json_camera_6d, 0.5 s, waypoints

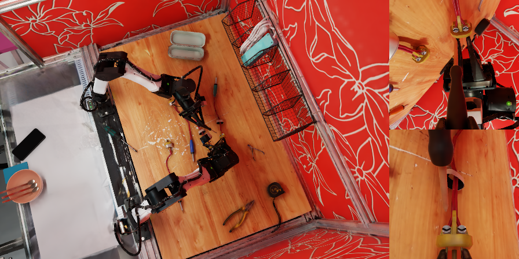R 127 52 1378, 18 -65 74, 68 -46 -57, 14. L 26 -30 1334, 57 80 20, 67 -31 -68, 18. Camera 1400, 1 -26 -97
{"right": {"position": [0.127, 0.052, 1.378], "rotation": [-0.711, -0.606, -0.358, 0.681, -0.464, -0.567], "gripper": 0.014}, "left": {"position": [0.026, -0.030, 1.334], "rotation": [0.478, -0.518, 0.709, 0.667, -0.312, -0.677], "gripper": 0.018}}

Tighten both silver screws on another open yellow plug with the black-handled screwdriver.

{"right": {"position": [0.127, 0.051, 1.378], "rotation": [-0.706, -0.608, -0.363, 0.686, -0.461, -0.563], "gripper": 0.007}, "left": {"position": [0.027, -0.031, 1.331], "rotation": [0.485, -0.519, 0.704, 0.659, -0.312, -0.684], "gripper": 0.005}}
